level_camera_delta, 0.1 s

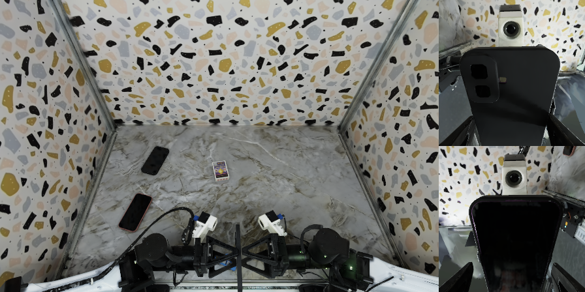R 76 626 183, -100 5 -1, 5 100 -2, 85. L 41 632 183, 100 -6 0, -6 -100 0, 74. Camera 889, 1 76 65, 100 -1 0

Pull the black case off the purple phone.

R497502500500501500501 L500500500500500500476
